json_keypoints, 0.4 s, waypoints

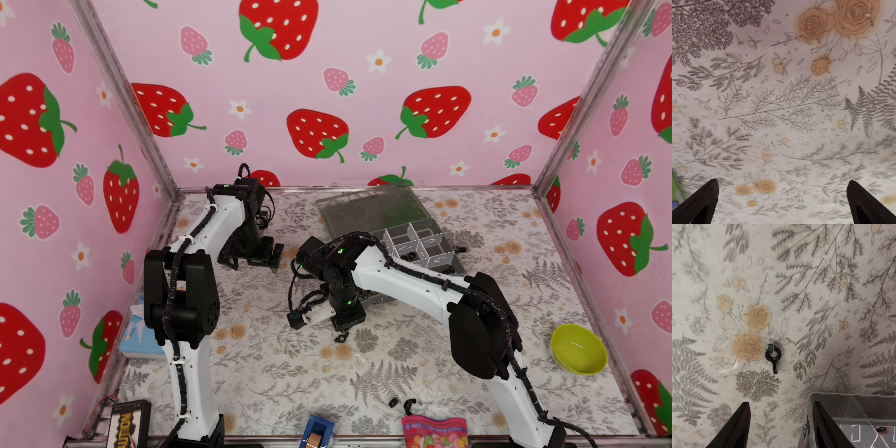R 268 52 94, 1 7 -100, 92 38 4, 47. L 402 256 102, 0 0 -100, -12 -99 0, 96. Camera -124 46 900, 64 1 -77, 0 -100 -2
{"right": {"points": [266.4, 43.7, 214.1, 236.8, 38.8, 93.1, 299.0, 64.3, 95.6]}, "left": {"points": [402.6, 255.7, 222.1, 395.3, 198.7, 101.9, 409.2, 313.5, 102.3]}}

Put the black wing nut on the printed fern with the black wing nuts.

{"right": {"points": [262.2, 47.6, 178.4, 233.3, 30.7, 58.2, 292.6, 64.3, 58.5]}, "left": {"points": [402.5, 255.7, 222.1, 395.0, 198.7, 102.0, 409.0, 313.5, 102.3]}}
